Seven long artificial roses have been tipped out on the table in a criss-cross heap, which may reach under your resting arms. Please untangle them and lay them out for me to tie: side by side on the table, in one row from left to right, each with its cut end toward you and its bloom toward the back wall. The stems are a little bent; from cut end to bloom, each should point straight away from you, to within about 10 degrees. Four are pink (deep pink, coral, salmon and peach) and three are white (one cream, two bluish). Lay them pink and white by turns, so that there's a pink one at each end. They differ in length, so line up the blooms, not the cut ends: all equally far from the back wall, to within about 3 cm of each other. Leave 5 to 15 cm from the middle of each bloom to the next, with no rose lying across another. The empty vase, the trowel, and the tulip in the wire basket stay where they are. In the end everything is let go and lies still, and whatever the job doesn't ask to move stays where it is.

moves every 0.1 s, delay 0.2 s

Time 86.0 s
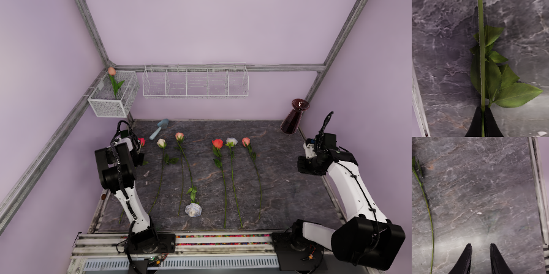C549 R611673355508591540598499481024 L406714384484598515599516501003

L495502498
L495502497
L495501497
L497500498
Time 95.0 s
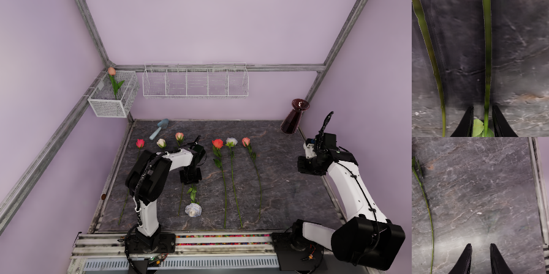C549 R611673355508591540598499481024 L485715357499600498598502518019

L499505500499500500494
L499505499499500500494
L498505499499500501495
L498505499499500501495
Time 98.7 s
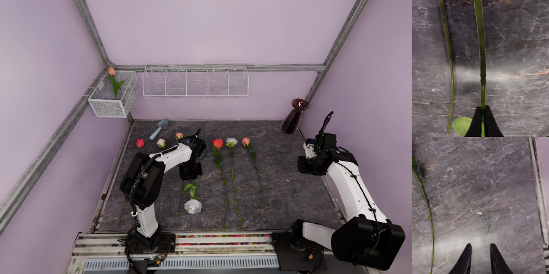C549 R611673355508591540598499481024 L485704358499600498598501518003

L517504481501483501500
L521505476501477501500
L521505476502474501500
L515502485503477500500
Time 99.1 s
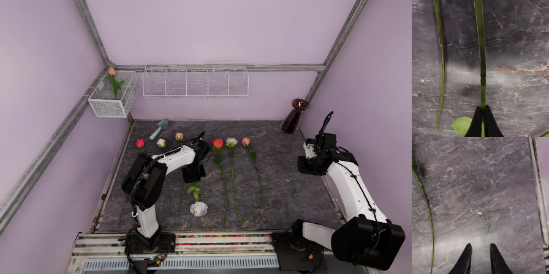C549 R611673355508591540598499481024 L490705352498600497596503529003

L508508492503482500500
L502513497503487500500
L500516498503491501500
L500516499502493501500
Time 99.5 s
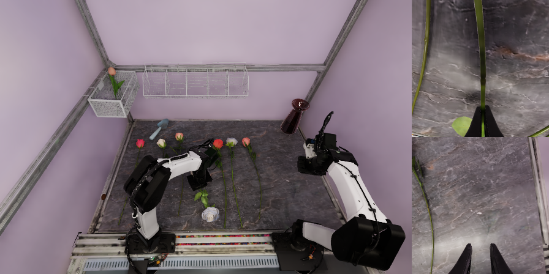C549 R611673355508591540598499481024 L495708348499600498589502545003

L501515500502495501500
L501515499501496501500
L499517497500497502500
L499517496500498503500
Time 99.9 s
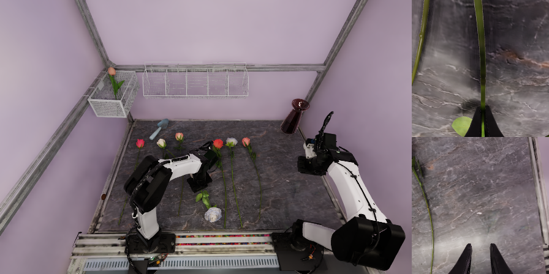C549 R611673355508591540598499481024 L496710348500600500587500550003

L499517496500498503500
L498515496500498503500
L497512497500498502500
L496510497
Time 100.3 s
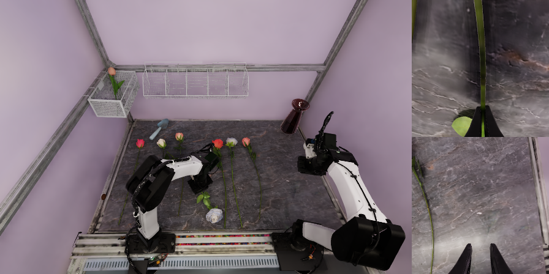C549 R611673355508591540598499481024 L497713348500600501586500551003

L496508498
L496508498499499503500
L496507497499500503500
L496507497499500503500
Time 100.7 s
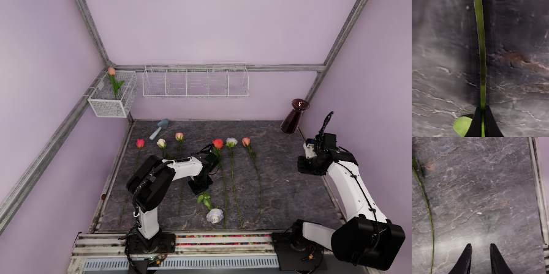C549 R611673355508591540598499481024 L497714348500600501586499552003

L496506497
L497504498
L498503498
L499502499
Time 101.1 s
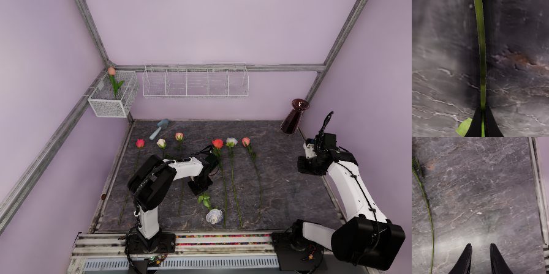C549 R611673355508591540598499481024 L496715347498600500586501552003

hold
L499501500499500500522
L499501499499500500522
L501501500500500499514
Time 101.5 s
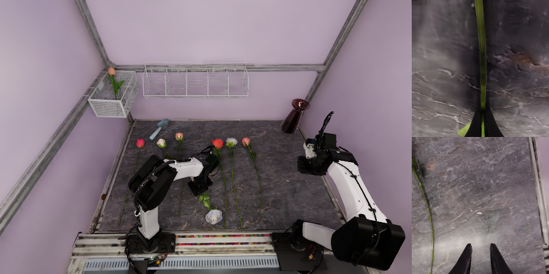C549 R611673355508591540598499481024 L495715347496600500586503552010

L507501503501500497500
L507501503501500497500
L507501503501500497500
L507501503501500497500
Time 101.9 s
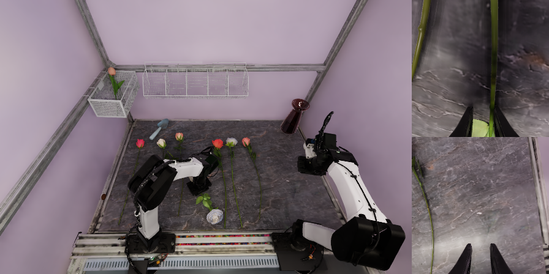C549 R611673355508591540598499481024 L494715346494600499585506552024

L507501503501500497500
L507501503501500497500
L507501504501500497500
L507501504501500497500
L507501503501500497500
L507501504501500497500
L507501504501500497500
L507501503501500497500
L507501504501500497500
L507501504501500497500
L507501503501500497500
L507501504501500497500
L507488505498500494511
L507475506495500492511
L508467508489500488506
L506461509484500485500
L503471503486512487500
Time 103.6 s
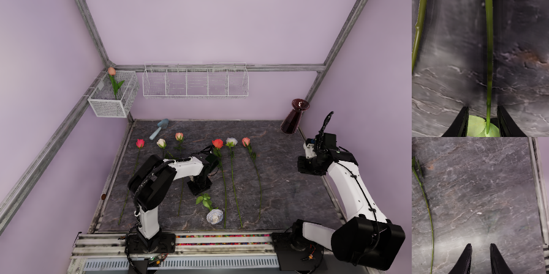C549 R611673355508591540598499481024 L496710349500600495585502552034

L501484494489526490500
L501494488494545492500
L503495491498559490500
L504493496502570488500
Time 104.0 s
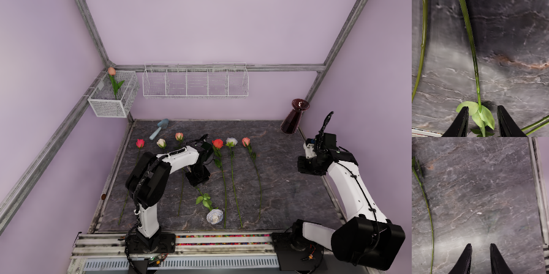C549 R611673355508591540598499481024 L495706350505599486595499531034

L505493498504577486500
L506493499505581485500
L506493500506583485500
L506493501506584484500
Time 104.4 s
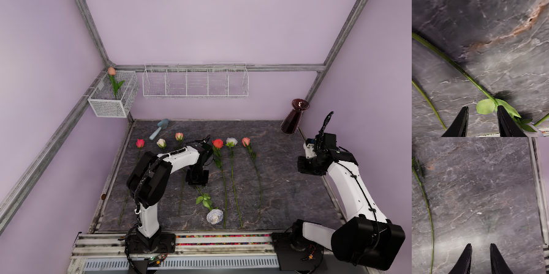C549 R611673355508591540598499481024 L494706348504599485595491471034

L505493501506585484500
L505493501506586484500
L506493500506586484500
L506493500506586484500
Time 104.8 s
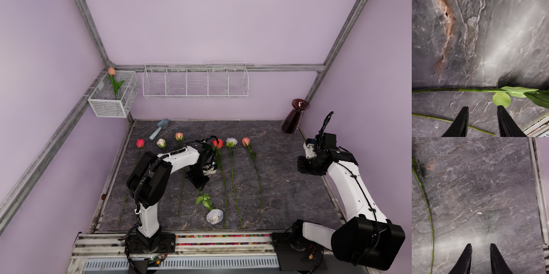C549 R611673355508591540598499481024 L493706347504599486544485412034

L506493501506586484500
L505493501506580485500
L506493501505575486500
L506493501504562488500
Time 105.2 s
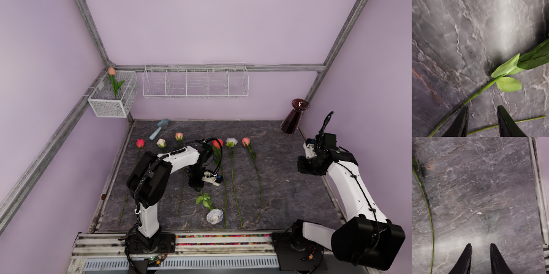C549 R611673355508591540598499481024 L492706348505599487466489407034

L506493501503551489500
L505493501502533491500
L505493501501520493500
L506493501500511495500
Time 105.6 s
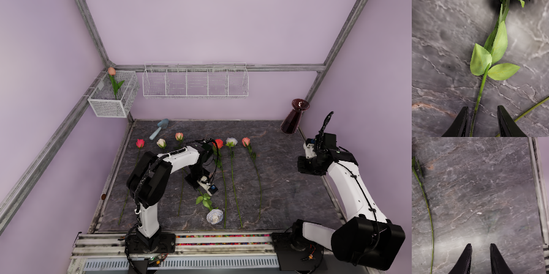C549 R611673355508591540598499481024 L492706348505599487423495436034

L506493501499506495500
L505493501499503496500
L505493501499502496500
L506493500499501496500
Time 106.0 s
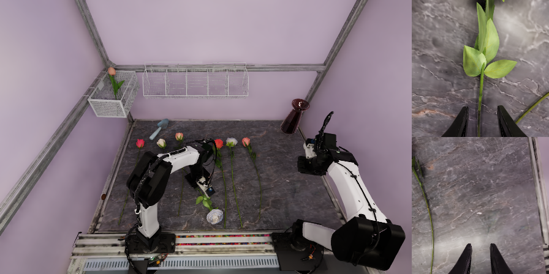C549 R611673355508591540598499481024 L492706348505599487418497443034

L505494498498501497500
L503496497498500498500
L502498497
L500499498
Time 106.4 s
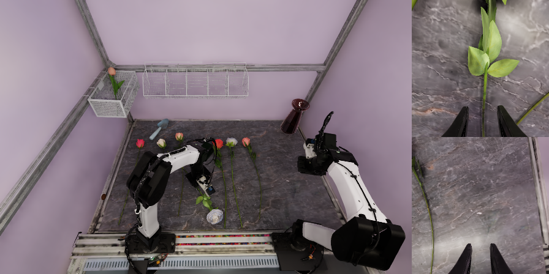C549 R611673355508591540598499481024 L493705349508599486417499444034

hold
hold
hold
hold
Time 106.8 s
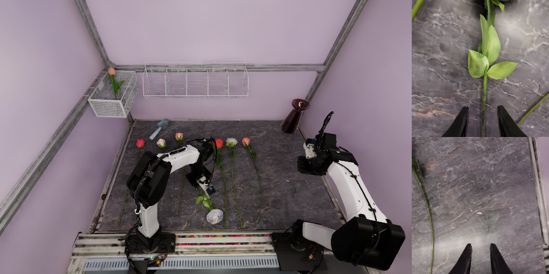C549 R611673355508591540598499481024 L493705348508599485417498444034

L499506500501501500500
L499512499501503500500
L498518498501504500500
L498523497500505500500
L498525499500504500495
L500525500501503500495
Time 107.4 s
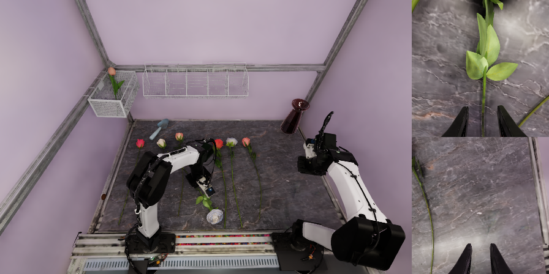C549 R611673355508591540598499481024 L493707347508599485416499446034

L500523501501501500494
L500521501501501500494
L500517502501501500494
L499516500501501500494
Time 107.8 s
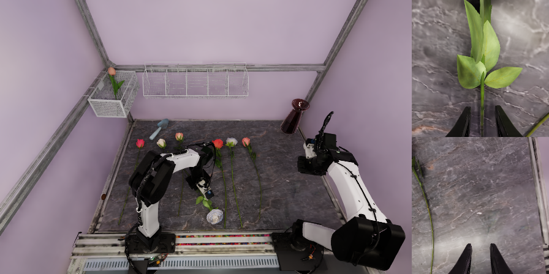C549 R611673355508591540598499481024 L493712347508599485415499447026

L499513500500501500494
L498511499500501501494
L499510499500501501494
L498508499500500501494
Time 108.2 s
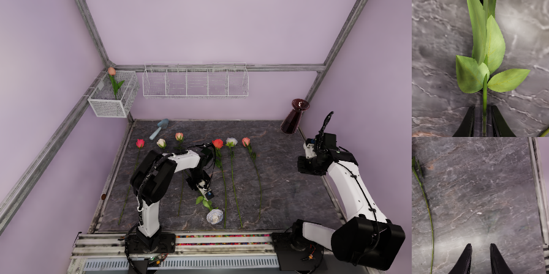C549 R611673355508591540598499481024 L493714348508599485415500448018

L498508499500500501494
L498508498500500501495
L498507498499501501495
L498505499500500501495
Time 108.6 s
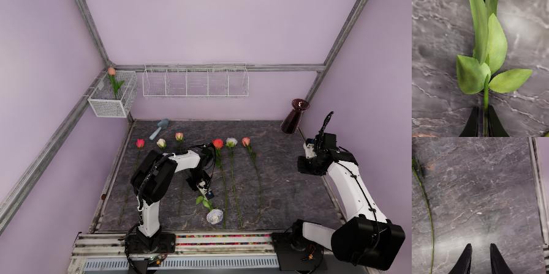C549 R611673355508591540598499481024 L493715348509599486415500448008

L497505498
L496505498
L496505498
L496505498
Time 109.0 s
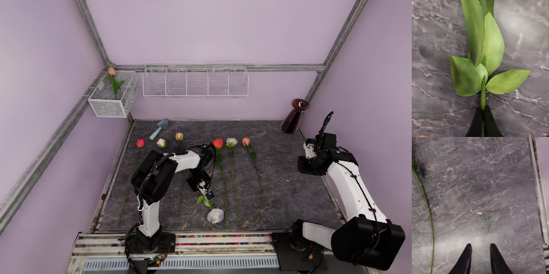C549 R611673355508591540598499481024 L494715348510599486415501448003

L496499497499500502507
L496494498
L496482498
L496470497
L497453499
L500439503
L500430503503500499500
L497428499
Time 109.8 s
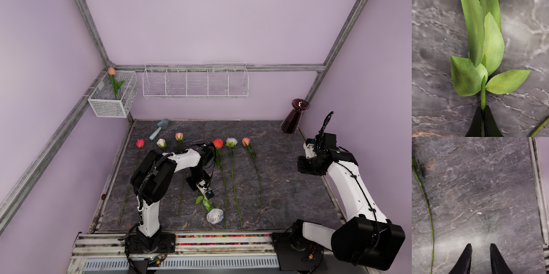C549 R611673355508591540598499481024 L494706348508598484415499448003

L494448495
L493467492
L493482492
L495485495
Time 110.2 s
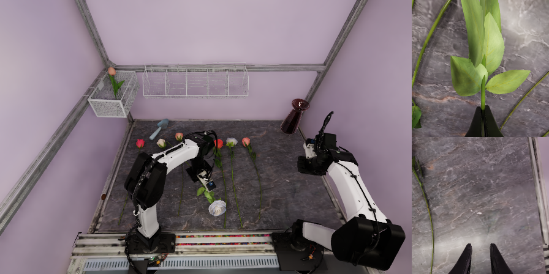C549 R611673355508591540598499481024 L494694349509598485415500448003

L497486498
L498486500
L500486501
L501488502503500499500
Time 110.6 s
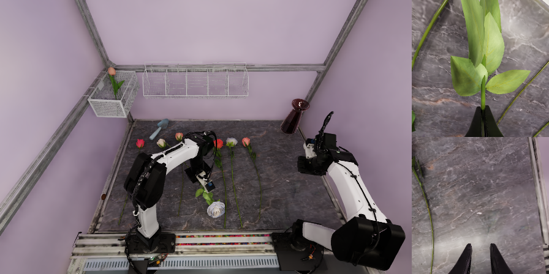C549 R611673355508591540598499481024 L493693347507598483415497448003

L501493502
hold
hold
hold
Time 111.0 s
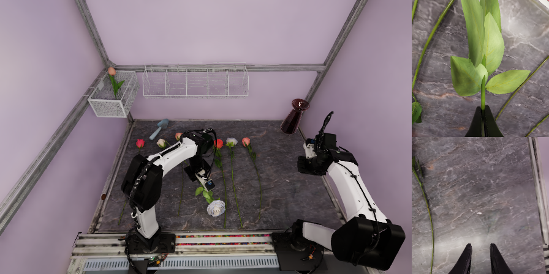C549 R611673355508591540598499481024 L493690348508599485415499448003

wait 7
L500501502500497500500
L500501504500494500500
L500501508500487500500
L500501511500482500500
L499501515500477499500
L499502518500473499500
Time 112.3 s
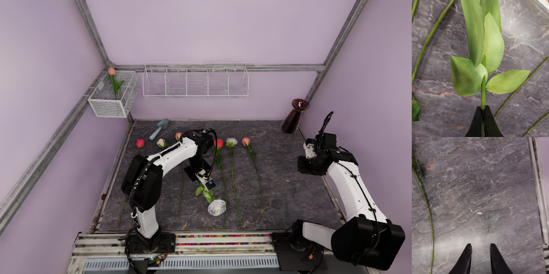C549 R611673355508591540598499481024 L492690349509599486420499439003

L500503518500471499500
L502503519499470499500
L502503519499470498500
L502502519499470498500
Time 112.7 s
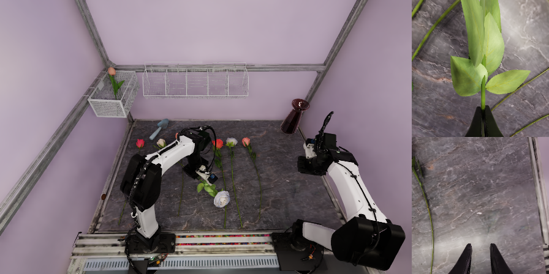C549 R611673355508591540598499481024 L492690352511599489436498423003

L502502519500470498500
L503502519500469497500
L503502520500469497500
L502502520500469497500
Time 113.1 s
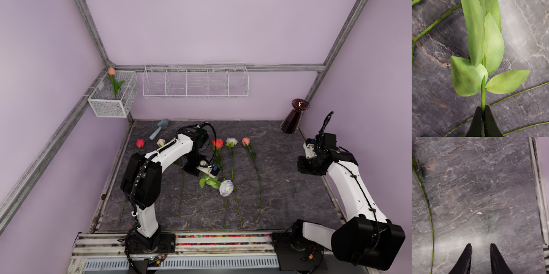C549 R611673355508591540598499481024 L491690357513599494463499407003

L503502521500469498500
L503502521500469498500
L502502522501469498500
L500503522501469498500
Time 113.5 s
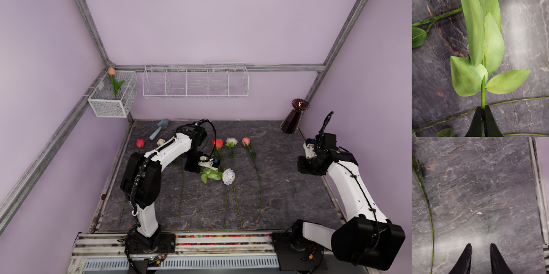C549 R611673355508591540598499481024 L492689360514599497487499401003

L499503523501469498500
L499503524502469499500
L499502524502469499500
L500502525502469499500
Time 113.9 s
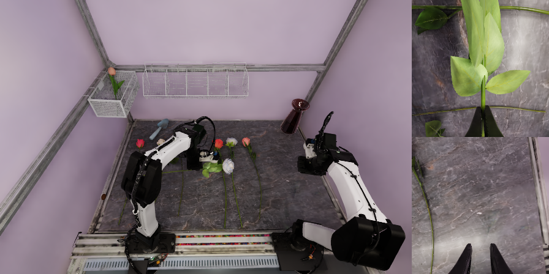C549 R611673355508591540598499481024 L491690364515599500515497401003

L499502525502468499500
L498502526502468499500
L498502525502468500500
L498502526503469500500
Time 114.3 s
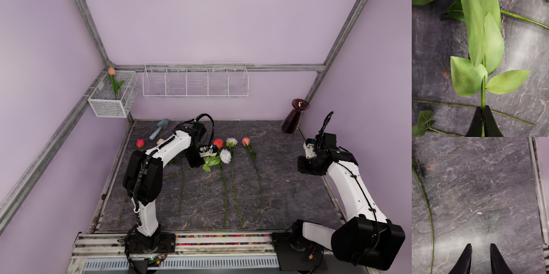C549 R611673355508591540598499481024 L492690369514599504542498409003

L498502526503469500500
L497502525503468499500
L497502525503468499500
L496502526503468500500
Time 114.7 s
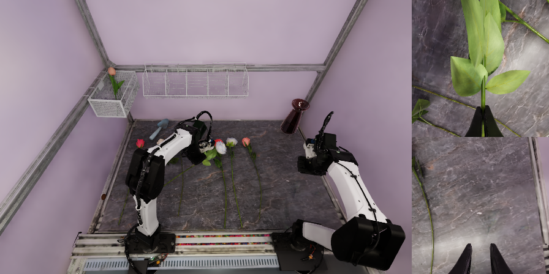C549 R611673355508591540598499481024 L492690374510599508569499427003

L496502527503468500500
L496502526503468500500
L495503524503468500500
L494502523503468500500
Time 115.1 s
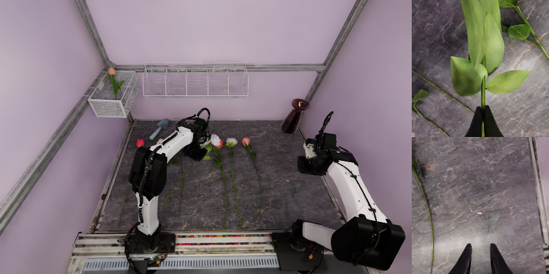C549 R611673355508591540598499481024 L492690379508599512584500446003

L494507522502468500500
L493511522502468501500
L493526518501474501500
L494538515501480501500
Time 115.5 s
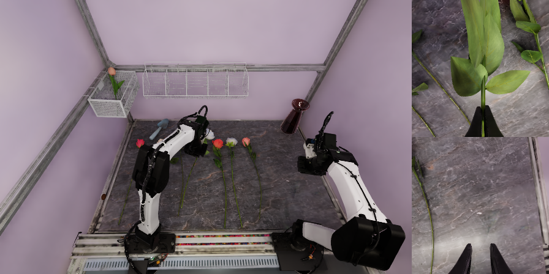C549 R611673355508591540598499481024 L492690384504599514596500472003

L495544514502485501500
L495539511502489501500
L496535511503493501500
L496530512504495501500
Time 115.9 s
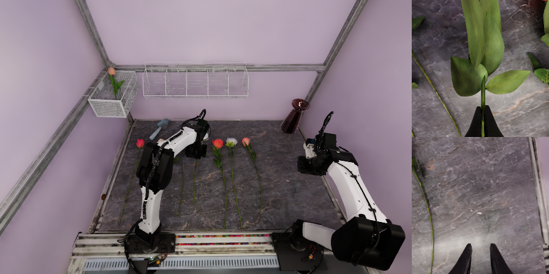C549 R611673355508591540598499481024 L491701385501599512599501487003

L496528511504496501500
L496527510504497501500
L496525508503498501500
L496521507503498501500
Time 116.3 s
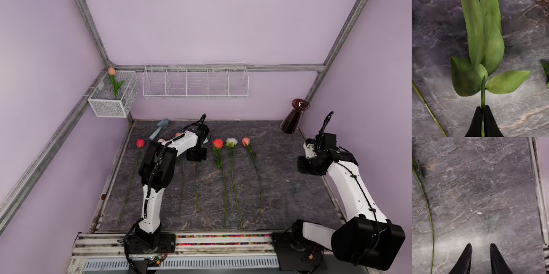C549 R611673355508591540598499481024 L492707386501599514599501490003

L496519508503498501500
L495519506502498501500
L495520506502498501500
L494520505501498502500
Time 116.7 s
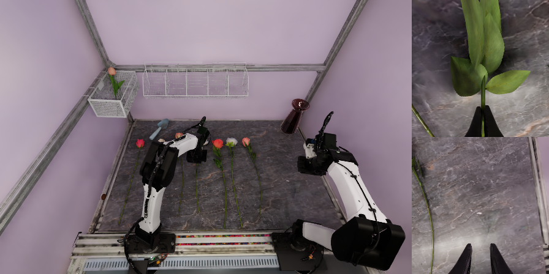C549 R611673355508591540598499481024 L492710387501599515599500490003

L494518504501498502500
L494514504501498502500
L494511504502498501500
L494510504502498501500
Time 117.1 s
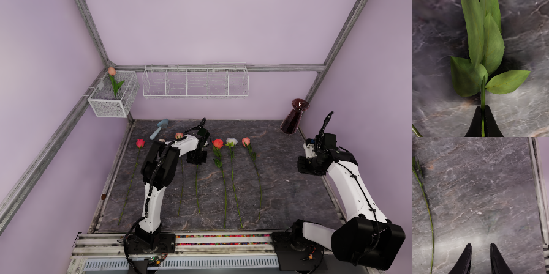C549 R611673355508591540598499481024 L492713387501599515599500490003

L494510504501498502500
L494509504501498502500
L495508504
L496506502
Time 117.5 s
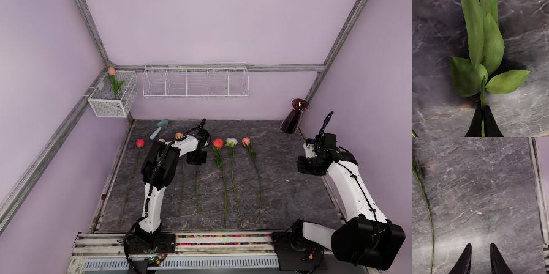C549 R611673355508591540598499481024 L491714388501599515600501490003

L498504500
L499502499
L499502499
L499502499
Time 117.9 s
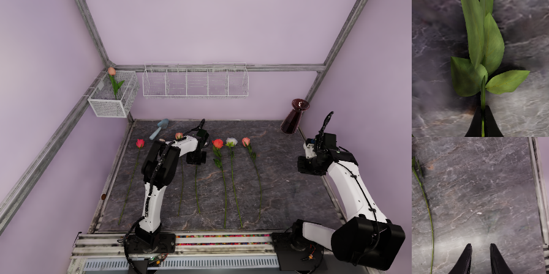C549 R611673355508591540598499481024 L491715388500599516600501491003

L499502499
L499502499
L499502499
L499502499
L499502499
L499502499
L499502499
L499502499500500500522
L499502499500500500522
L498502498500500501514
L500500500
hold
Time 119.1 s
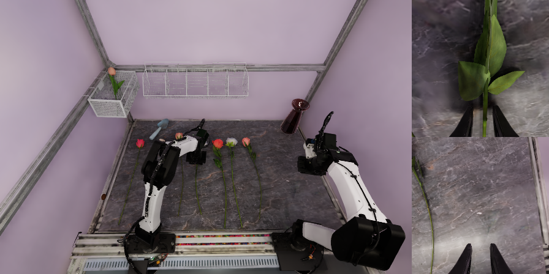C549 R611673355508591540598499481024 L490715389499599517600502492024

hold
hold
hold
hold
